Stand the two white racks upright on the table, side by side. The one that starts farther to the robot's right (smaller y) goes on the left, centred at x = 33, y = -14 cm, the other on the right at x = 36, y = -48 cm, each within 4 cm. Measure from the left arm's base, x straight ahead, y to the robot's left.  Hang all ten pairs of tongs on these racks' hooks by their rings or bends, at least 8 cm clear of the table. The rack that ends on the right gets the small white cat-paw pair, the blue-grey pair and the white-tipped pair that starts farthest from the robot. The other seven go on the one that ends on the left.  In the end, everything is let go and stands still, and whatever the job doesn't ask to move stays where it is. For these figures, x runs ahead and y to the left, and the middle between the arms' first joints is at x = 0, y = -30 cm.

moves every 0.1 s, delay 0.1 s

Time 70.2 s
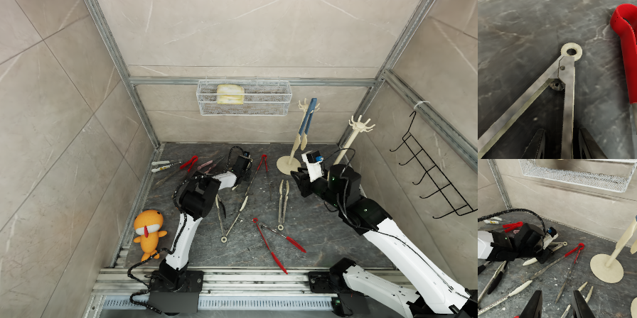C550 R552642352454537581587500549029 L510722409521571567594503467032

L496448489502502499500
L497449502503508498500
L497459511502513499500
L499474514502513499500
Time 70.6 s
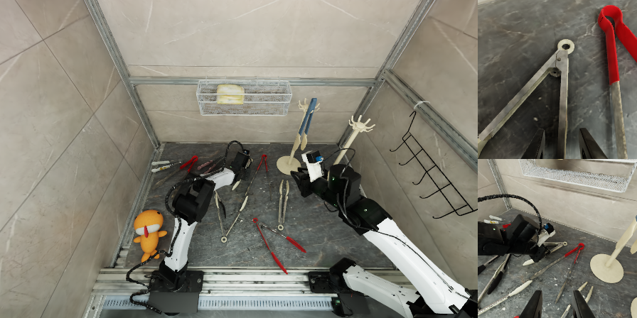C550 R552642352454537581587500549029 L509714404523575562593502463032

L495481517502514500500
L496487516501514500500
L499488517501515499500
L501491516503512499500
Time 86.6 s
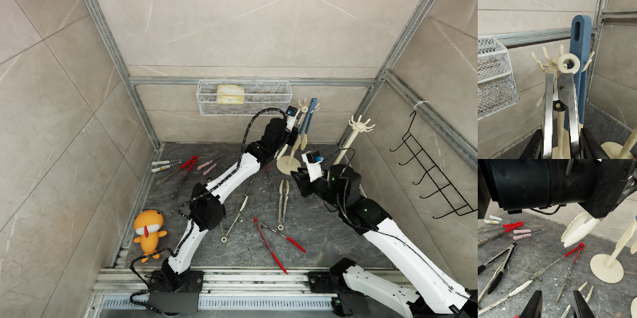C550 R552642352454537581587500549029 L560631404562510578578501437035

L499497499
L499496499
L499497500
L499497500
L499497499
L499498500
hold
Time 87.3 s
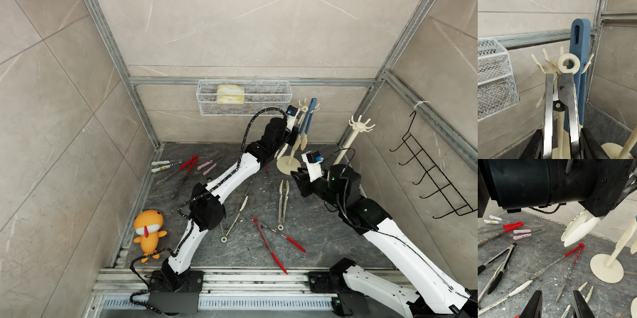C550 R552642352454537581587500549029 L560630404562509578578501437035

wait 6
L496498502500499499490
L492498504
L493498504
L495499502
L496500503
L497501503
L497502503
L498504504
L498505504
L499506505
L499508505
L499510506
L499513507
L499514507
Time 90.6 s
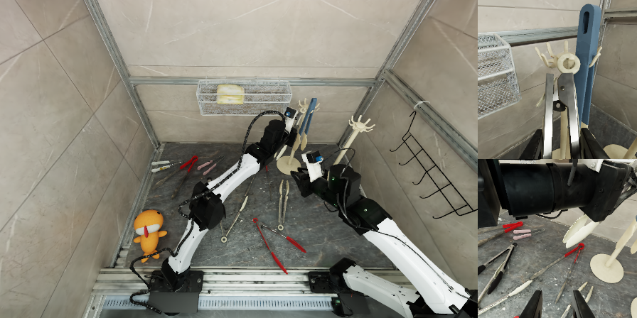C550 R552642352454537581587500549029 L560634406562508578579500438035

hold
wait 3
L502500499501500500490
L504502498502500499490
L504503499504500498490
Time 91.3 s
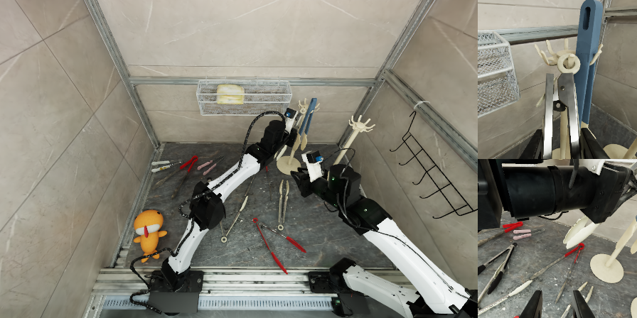C550 R552642352454537581587500549029 L560634406562508578579500438035

L505505500505500497490
L504500500506500496490
L503497500507500495490
L503498500508500495490
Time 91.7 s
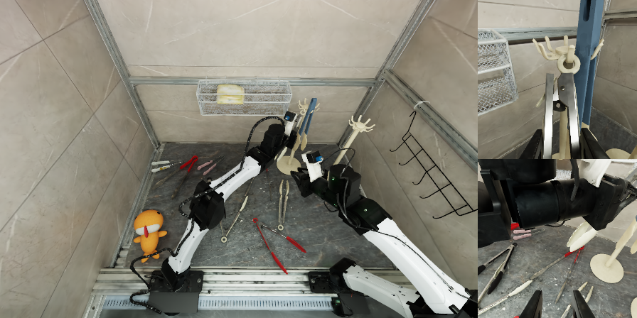C550 R552642352454537581587500549029 L561637407562503578578500438035

L504498500508500495490
L504498500508500495490
L504498500508500496490
L504499501509500496490
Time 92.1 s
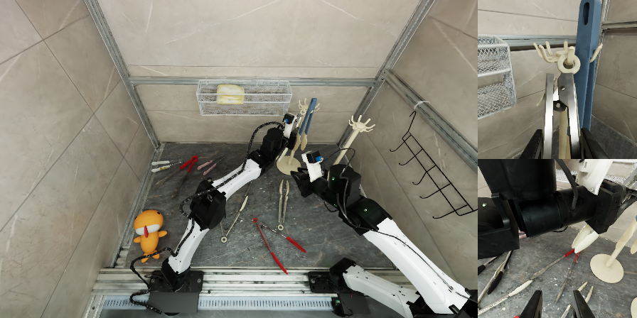C550 R552642352454537581587500549029 L562638408562495578578499438035

L504499501509500496490
L504499501509500496490
L504499501509500496490
L503498501509500496490
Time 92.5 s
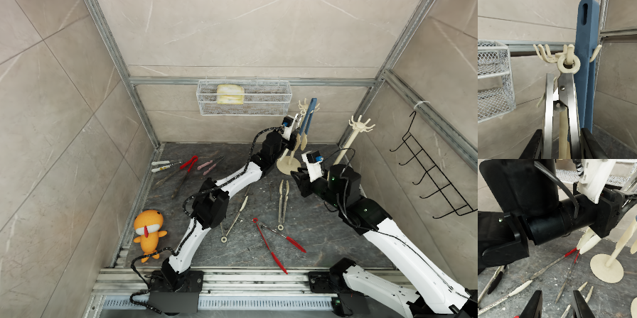C550 R552642352454537581587500549029 L563639409561486578578499438035

L503499501508500496490
L502498500506500497490
L501497499505500499490
L500497498503500500490
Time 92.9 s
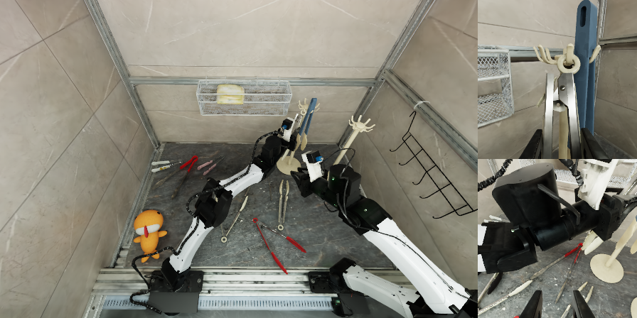C550 R552642352454537581587500549029 L564639409560479577578499438035

L500498499
hold
hold
hold
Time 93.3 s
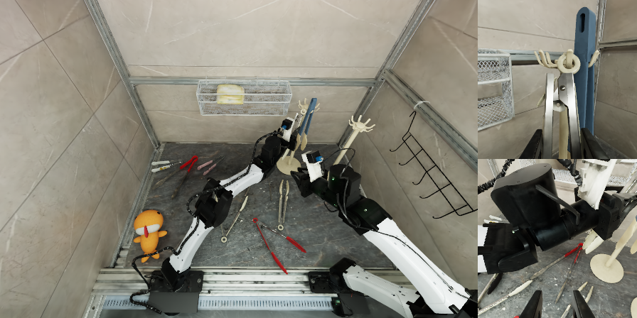C550 R552642352454537581587500549029 L564638409560477576578499438035

hold
hold
L501501499500500501533
L501501499500500500533
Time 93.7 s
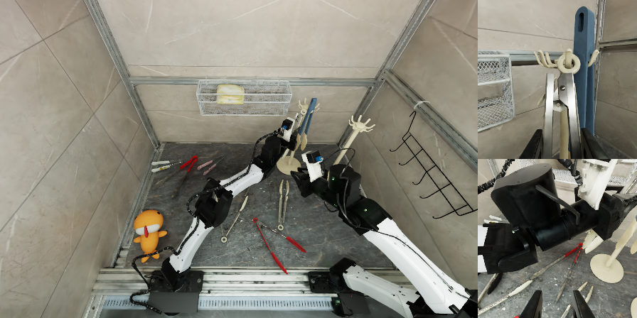C550 R552642352454537581587500549029 L564638409560477576579500438037

L501500499500500500527
L500503500
L501505501
L501505501
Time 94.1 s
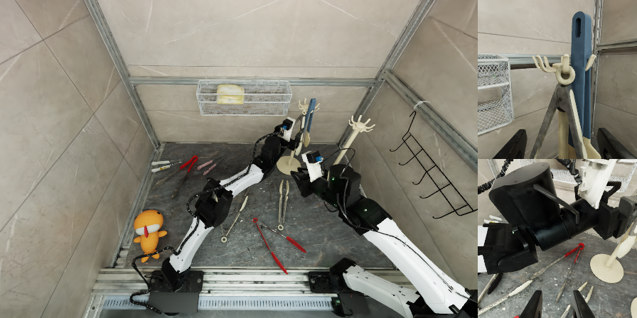C550 R552642352454537581587500549029 L564637409561475575578501438066

L501505501
L501505501
L501504501
L501504501
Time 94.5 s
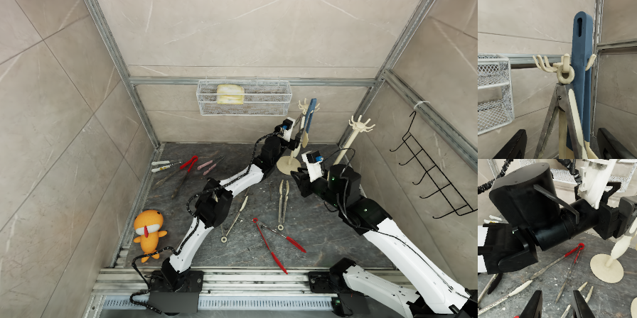C550 R552642352454537581587500549029 L564637409560475576578501438066

L500503501
L500502500
hold
R500500500500500500510 L492498489
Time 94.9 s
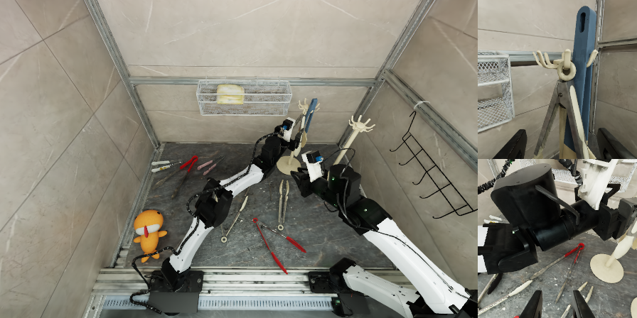C550 R552642352454537581587500549029 L564638409560477576578501438066

R500500500500500500510 L484494479
R500500500500500500506 L472486472497498501500
L462460468499497498500
L464444471502496495500
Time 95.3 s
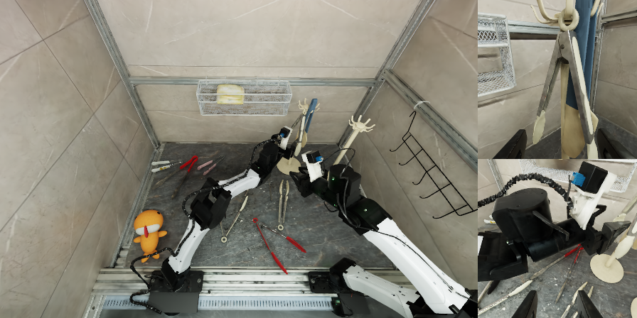C550 R552642352454537581587500549038 L559650405561490578579502439066

R494503499500496497500 L460447476501495496500
R489507499499492494500 L457466484497494498500
R487508499499490492500 L460486489493495501500
R482510498499487490500 L457492493492494502500
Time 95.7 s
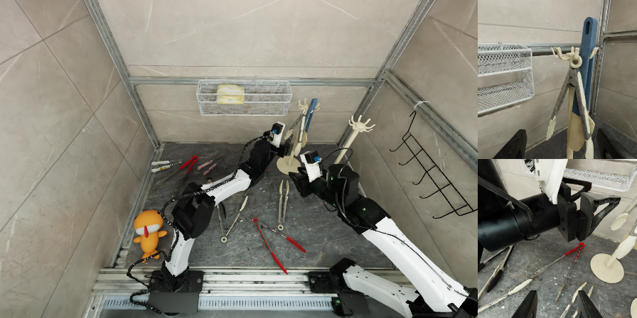C550 R551644352453539579586498551039 L549637398558489581581501442066

R479507496500484489500 L453492494492493502500
R480504496500484490500 L457490494494494501500
R479507495500483489500 L456487492494494501500
R478509494500481488500 L454487492494494501500
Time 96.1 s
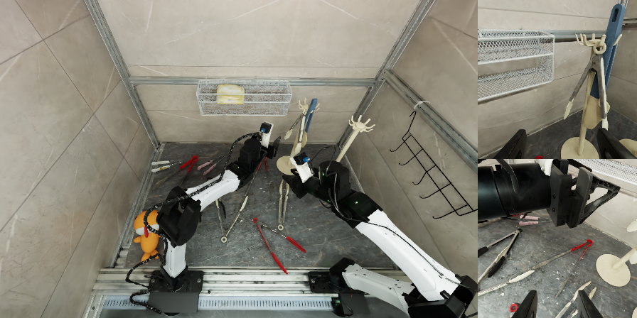C550 R546648353448546572578491561039 L536639397553499585585500447066

R480509494500483489500 L460490492495495501500
R479510494500482488500 L458491492495495500500
R478512494500480488500 L457492492495495500500
R481509494500483490500 L465494492496496500500
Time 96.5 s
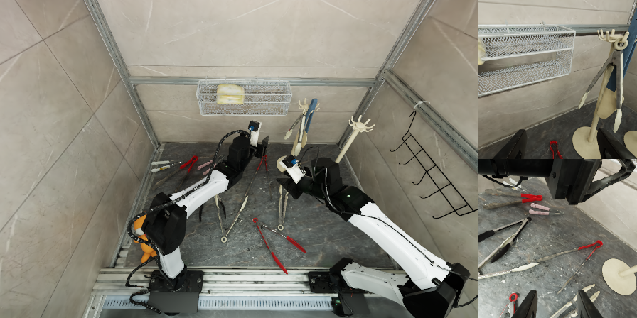C550 R541652352444553564567484573039 L523638395547506588588499453066

R480512494499482489500 L463492492496496500500
R478514492499480488500 L461492490496496500500
R482509494500483490500 L469493491496497500500
R482514493499481489500 L466492490496497500500
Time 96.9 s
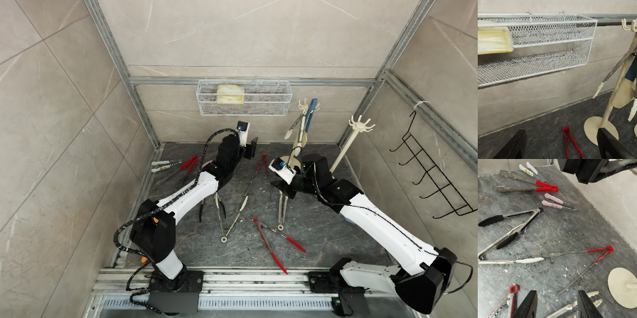C550 R535656352441560554552478582039 L511639394541513590591499459066

R481516492499479488500 L466493489496497500500
R476519492499476487500 L460496487495496500500
R475524490498474486500 L457496487495495500500
R476525489498473485500 L460496486496496500500
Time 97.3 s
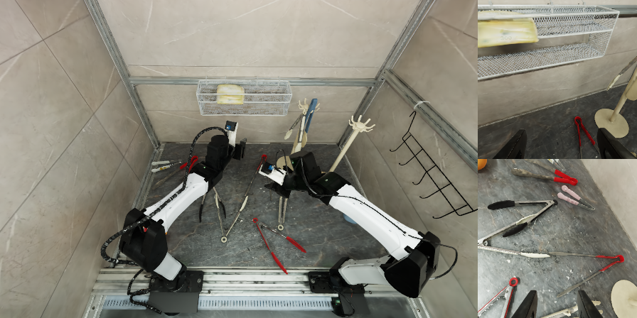C550 R529662352440568542534473590039 L499640393535519592593499464066

R477525489498473485500 L463497486496497500500
R478525488498473486500 L465498487496497500500
R480527487497473486500 L467498487496497500500
R481529486497473486500 L469498487496497501500
